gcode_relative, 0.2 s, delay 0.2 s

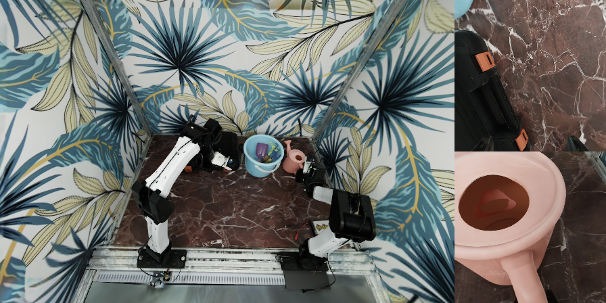R 422 -381 75, 81 -10 -57, -13 -99 -1, 15. L 326 99 248, 12 -19 -97, -93 33 -18, 58. Camera -97 47 886, 62 -1 -78, 1 -100 3

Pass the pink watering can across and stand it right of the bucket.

T1 G91 G1 X-0.5 Y0.2 Z0.6 A0.0 B0.3 C-0.1 S51.9
T2 G91 G1 X0.0 Y0.0 Z0.0 A0.0 B0.0 C0.0 S58.4
